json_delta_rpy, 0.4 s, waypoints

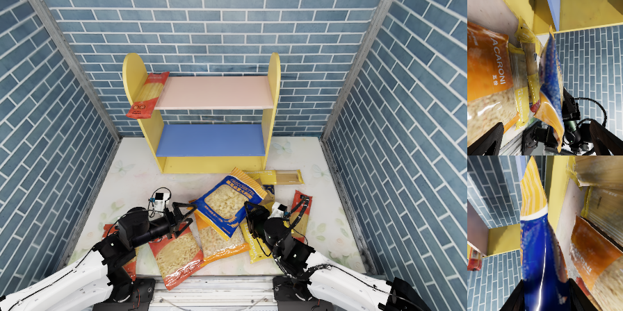R 230 -120 160, 83 48 -27, -28 -7 -96, 39. L 195 75 188, 52 -81 -28, 7 -29 95, 91. Camera -123 -65 881, 64 -1 -77, -1 -100 0

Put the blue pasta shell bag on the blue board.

{"right": {"position": {"x": 6.3, "y": -11.7, "z": 16.5}, "rotation": {"roll": 3.4, "pitch": -2.7, "yaw": -6.2}, "grip": 0.00}, "left": {"position": {"x": -4.1, "y": -16.9, "z": 19.9}, "rotation": {"roll": -11.3, "pitch": 1.2, "yaw": 2.9}, "grip": 1.00}}
